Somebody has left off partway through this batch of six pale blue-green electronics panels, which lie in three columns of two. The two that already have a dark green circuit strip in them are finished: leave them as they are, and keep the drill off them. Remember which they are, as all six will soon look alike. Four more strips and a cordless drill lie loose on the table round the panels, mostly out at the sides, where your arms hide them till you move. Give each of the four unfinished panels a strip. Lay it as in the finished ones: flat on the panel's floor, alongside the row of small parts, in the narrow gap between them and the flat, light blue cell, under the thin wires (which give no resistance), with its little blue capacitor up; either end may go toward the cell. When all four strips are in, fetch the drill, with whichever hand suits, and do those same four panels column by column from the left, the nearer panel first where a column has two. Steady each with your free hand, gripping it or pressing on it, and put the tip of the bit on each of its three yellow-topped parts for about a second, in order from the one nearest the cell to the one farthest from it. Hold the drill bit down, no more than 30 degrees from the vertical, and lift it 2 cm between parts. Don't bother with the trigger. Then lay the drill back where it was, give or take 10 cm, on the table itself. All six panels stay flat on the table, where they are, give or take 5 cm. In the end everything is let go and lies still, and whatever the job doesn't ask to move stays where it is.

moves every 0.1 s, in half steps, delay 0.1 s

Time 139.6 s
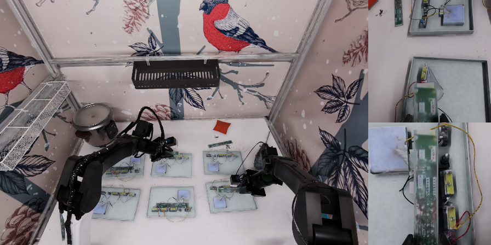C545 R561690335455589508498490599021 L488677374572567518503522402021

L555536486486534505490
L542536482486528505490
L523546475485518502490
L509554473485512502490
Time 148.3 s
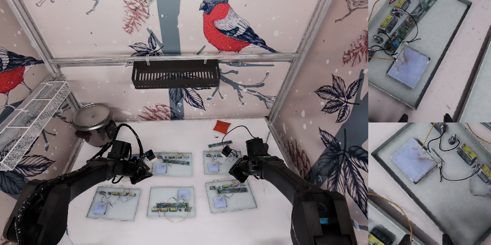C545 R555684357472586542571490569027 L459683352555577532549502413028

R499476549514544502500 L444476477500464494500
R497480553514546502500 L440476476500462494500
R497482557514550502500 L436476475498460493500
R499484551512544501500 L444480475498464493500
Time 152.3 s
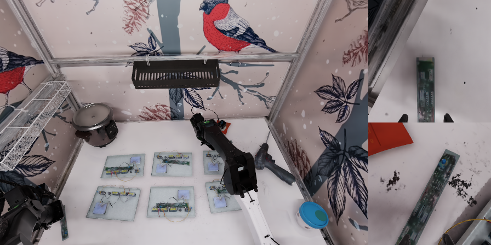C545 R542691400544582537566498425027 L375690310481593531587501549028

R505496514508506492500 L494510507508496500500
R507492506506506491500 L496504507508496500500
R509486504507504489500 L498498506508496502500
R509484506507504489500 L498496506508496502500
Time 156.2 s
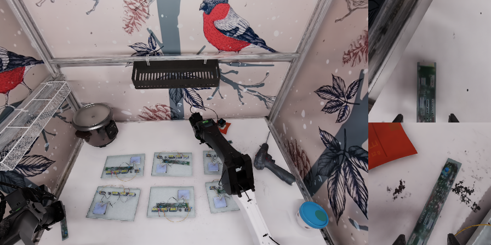C545 R542688403547578541564502423046 L373692311480592534586499551046

R498554506493500496500 L496526509
R501566496489500495500 L500526506
R502562492489500495500 L503526503
R502554494491500496500 L506530500
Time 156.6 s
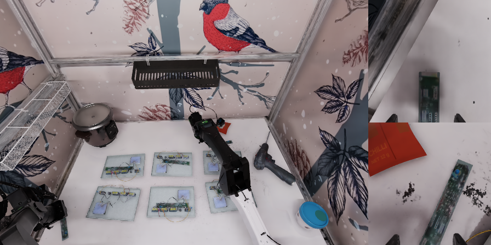C545 R542691405547578541564502423046 L372694312480592535586500551046

R503554497493500496500 L507532498
R503560497493500496500 L506530500
R501564496493500496500 L506530500
R501550498 L506524500
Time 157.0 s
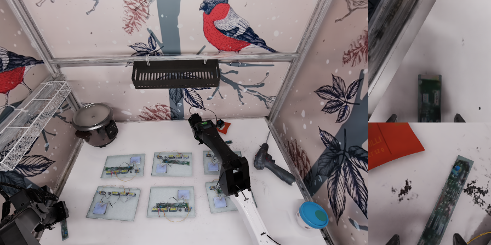C545 R542695404548579539564499423046 L371698313480592535586500551046

R499534502 L509518498
R499532502 L509514498
R500532500 L509514496
R502530501 L512514495
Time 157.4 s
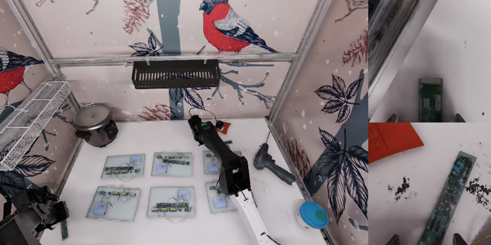C545 R542696405547578540564500423046 L371698313479591535586500551046

R502530499 L512514493
R502530499 L510512494
R501528498 L505508497
R501520498 L505508497
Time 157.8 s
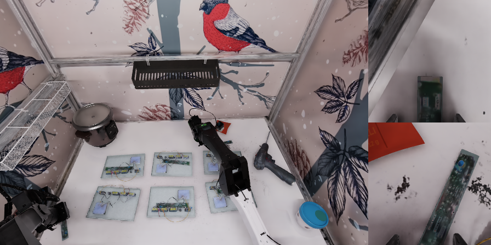C545 R542698405548579539564499423046 L371699313479591535586500551046

R502510499 L507508496
R501504498 L507508496
R501504496 L507508496
R501504496 L507508496
R503504497 L507508496
R501504496498500499460 L507508496497500497460
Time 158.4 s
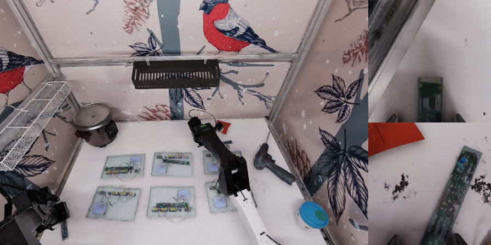C545 R542699405548578540564499423046 L371699313479591535586500551046

R501504496498500499460 L507508496497500497460
R500504494496500501475 L510508494497502497476
R502504492496500501477 L509508496497502497480
R500502494496500501477 L509508496497502497480
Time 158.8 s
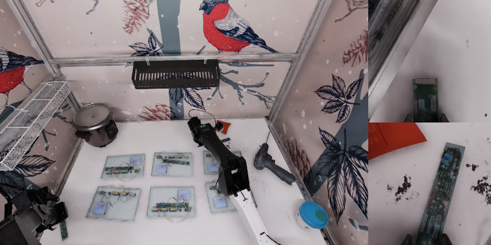C545 R541699406548578541564500423024 L371699313478591535586501551021

R500504494496500501477 L509508496497500497480
R500502494 L507502496
R499502496 L504498499
R499502498 L504496499
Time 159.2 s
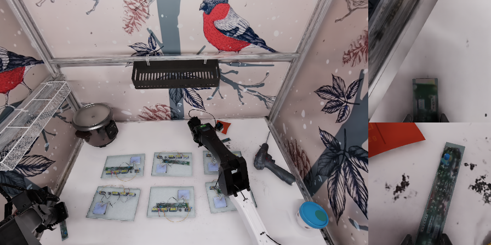C545 R541699405548578540564499423024 L371699313478591535586501551021

R498500499 L504496499
R498498501 L502496501
L502496501
L502496501
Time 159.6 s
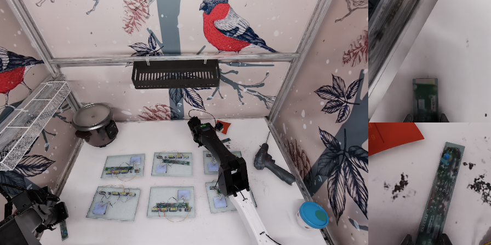C545 R541699405548578539564498423024 L371699313478591535586501551021

L502496501
L502496501
L502496501
R499498504 L502496501
R499498504 L502496501
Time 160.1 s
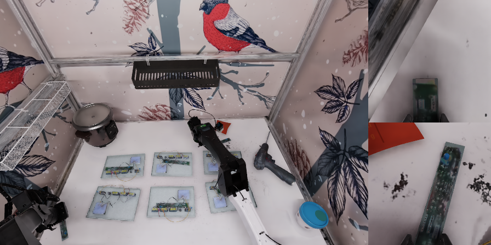C545 R541699405548579539564498423024 L371699313478591535586501551021

R499498504 L502496501
L500496500
R499498504 L498496499
R499498504 L496496499
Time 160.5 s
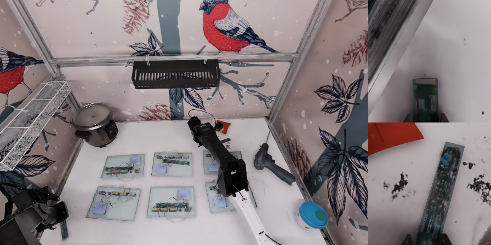C545 R541699405548579539564498423024 L372699313480592534586500551021

R497498503 L496496501
R497498503 L496496501
L495496503
L495498503
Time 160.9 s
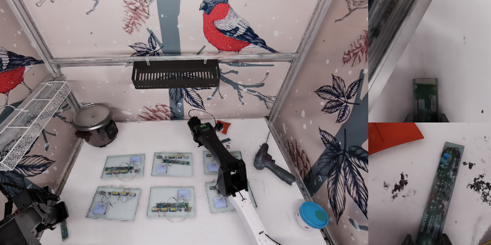C545 R541699405548579539564498423024 L372699313480592534586500551021

L495498503
L496498501
hold
R506498500500490500490
R513498499500482500490
R512496501502472501490
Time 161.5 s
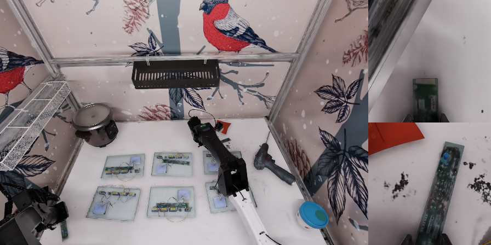C545 R542699404547579540566498425023 L372699313480592534586500551021

R514498508502466501490
R516498508502464501490
R521496506501464498490
R526496505499464498490
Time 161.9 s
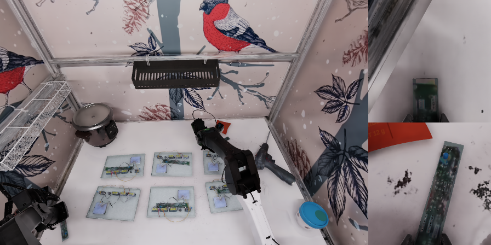C545 R542699404539578548576502435023 L372699313480592534586500551021

R529496501497464495490
R525496500495474495490
R521496499495482495490
R516496496495490495490
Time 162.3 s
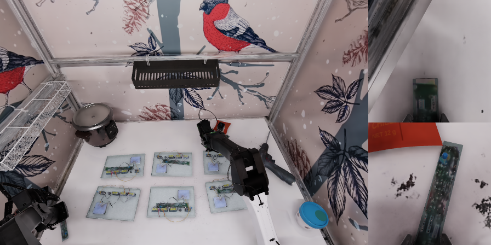C545 R544699405533578553584501446023 L372699313480592534586500551021

R515498491497494495490
R515498491497496495490
R515498489497496497490
R515496489497498497490
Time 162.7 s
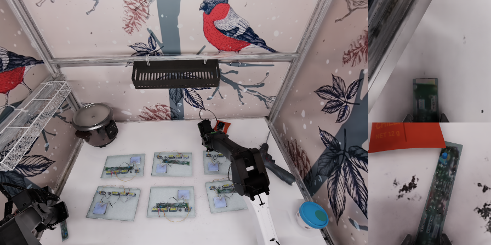C545 R544699405532578553585501447023 L372699313480592534586500551021

R515498489
R515492489495498497490
R515484489497498495490
R515486489495498495490
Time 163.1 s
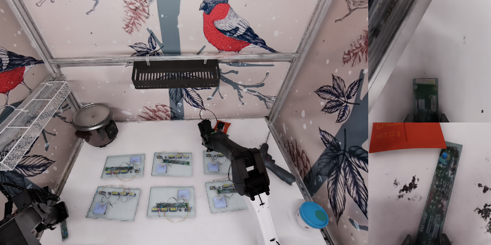C545 R544699405531578554585501448023 L372699313480592534586500551021

R515486489495498495490
R513490489
R515496489
R513498489
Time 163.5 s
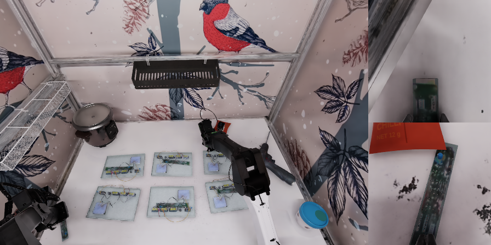C545 R545699405531578554586501449000 L372699313480592534586500551021

R513498489
R513498489
R513498489
R511498490
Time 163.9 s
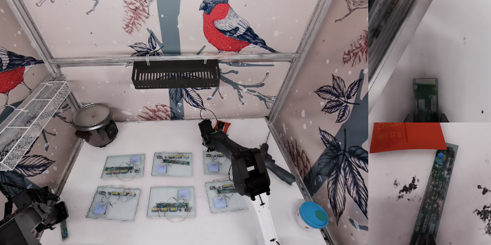C545 R545699405531578554586501449000 L372699313480592534586500551021

R510496492
R510496492
R510496492
R508498494
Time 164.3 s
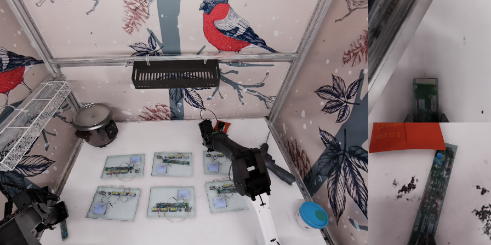C545 R545699405531579553586500449000 L372699313480592534586500551021

R505496495
hold
hold
hold
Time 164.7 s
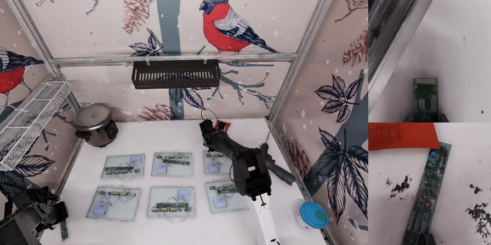C545 R546699404532579552586499449000 L372699313480592534586500551021

R497496503
R497496503
R497496503
R497498503
R497496503
R497496503
R497496503
R497496503
R497496503
R497498503
R497498503
hold
R497484503501506502500
R495470503501510502500
R491470510501522502500
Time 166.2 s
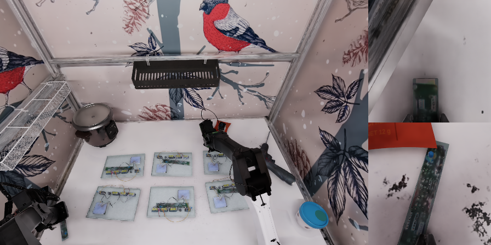C545 R547698402534580549585496448000 L372699313480592534586500551021

R486474521505534505500
R487492519505530503500
R485522502495532503500
R484534492491536502500
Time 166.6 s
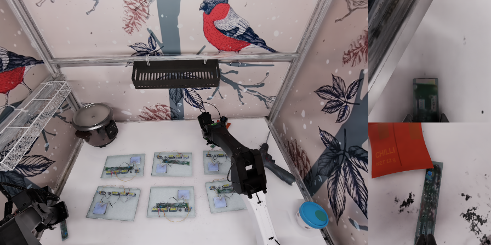C545 R546692406539580546577500436000 L372699313480592534586500551021

R486528498496530501500
R493522486496520499500
R500520477492512498500
R496514491498508499500
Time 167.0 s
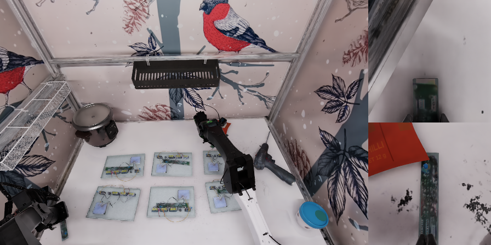C545 R545694406543581539569498428000 L372699313480592534586500551021

R493510502
R493514504
R490516506
R490510506
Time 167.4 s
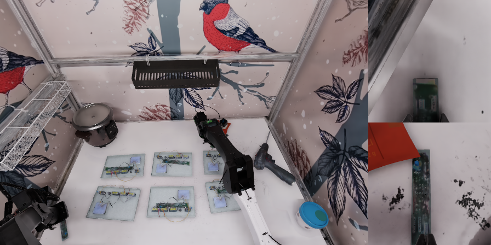C545 R546695405544581538568497426000 L372699313480592534586500551021

R492502506
R497496503
R501494504
R501494504
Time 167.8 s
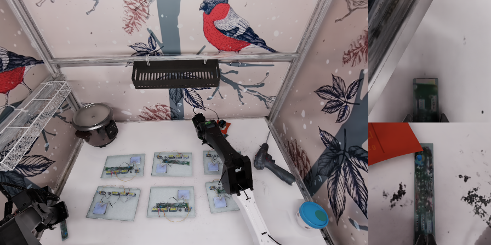C545 R544696406544581538568498426000 L372699313480592534586500551021

R501494504
R501494502
R501494502
R502494501
R502496501
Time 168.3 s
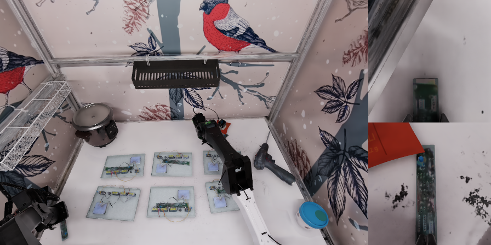C545 R544695406544581539568499426000 L372699313480592534586500551021

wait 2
R491500494500498500540
R485502488500498500540
R479494486502498501527
R500500500500500500500
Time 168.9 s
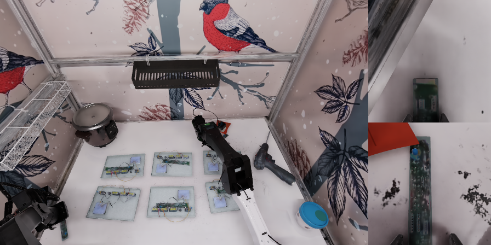C545 R545699404546581537568495426041 L372699313480592534586500551021

R500500500
hold
R500506500
R502516494
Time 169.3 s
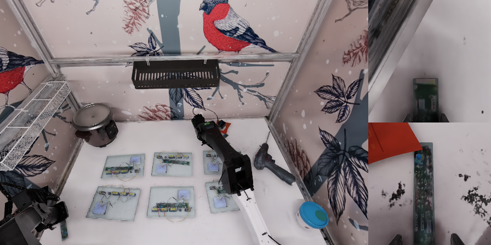C545 R544696405545580539568497426042 L372699313480592534586500551021

R502518494
R502518494
R501514496
R499506498
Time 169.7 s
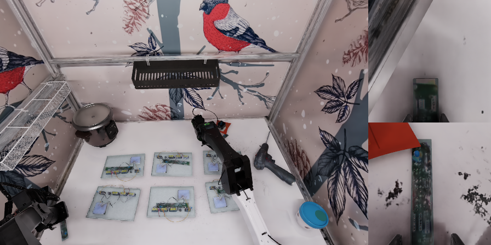C545 R545698404546581537568495426042 L372699313480592534586500551021

hold
hold
hold
hold
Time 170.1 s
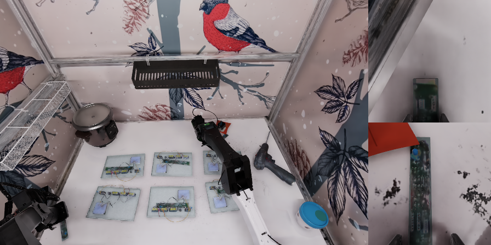C545 R545698404546581537568495426042 L372699313480592534586500551021

hold
hold
hold
hold
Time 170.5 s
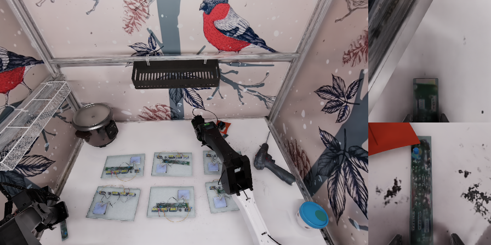C545 R544699404545581537568495427042 L372699313480592534586500551021

hold
hold
hold
hold
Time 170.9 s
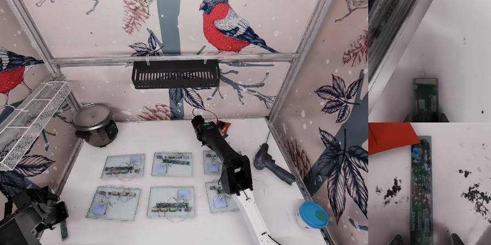C545 R544699404545581537568495427042 L372699313480592534586500551021

R499498504500498506500
R496496507501496513500
R494496507501498511500
R493494504499496510500
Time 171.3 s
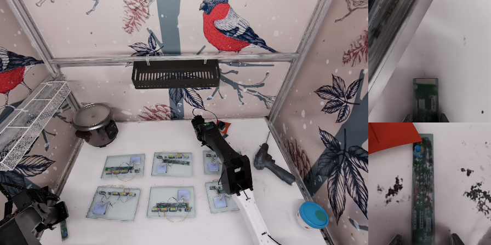C545 R544699405544582537568496427042 L372699313480592534586500551021

R493500504499496510500
R495506503498498508500
R495506503498498508500
R495506503498498508500
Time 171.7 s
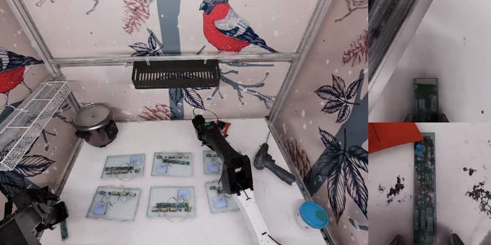C545 R543699405541583537568499427042 L372699313480592534586500551021

R500506500
R502504499
R502504499
R502504499
R502504499
R502504499
R502504499
R502504499498498501460
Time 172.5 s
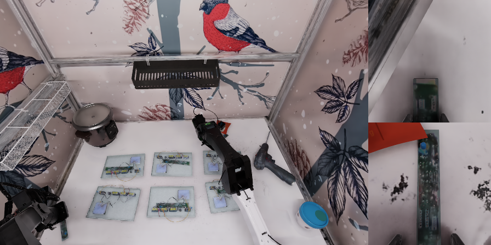C545 R543699405540584537569499427042 L372699313480592534586500551021

R501504498498498501460
R503504495498500499480
R506504493496500499480
R506504493496500499480
